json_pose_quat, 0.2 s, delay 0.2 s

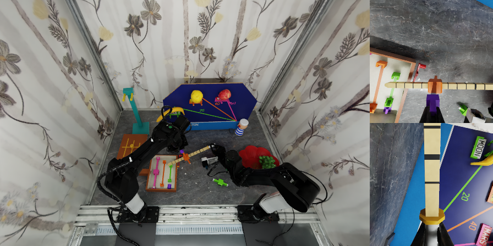R 332 -95 133, 87 42 -25, 12 32 94, 14. L 293 96 185, 22 -19 -96, 28 -93 24, 6. Camera -119 86 912, 63 -2 -78, -1 -100 1
{"right": {"position": [0.332, -0.095, 0.133], "rotation": [0.385, 0.340, 0.715, 0.474], "gripper": 0.014}, "left": {"position": [0.293, 0.096, 0.185], "rotation": [0.110, 0.977, 0.152, 0.097], "gripper": 0.006}}

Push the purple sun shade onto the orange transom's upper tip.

{"right": {"rotation": [0.386, 0.340, 0.715, 0.475], "gripper": 0.000}, "left": {"position": [0.296, 0.093, 0.179], "rotation": [0.109, 0.978, 0.153, 0.095], "gripper": 0.000}}
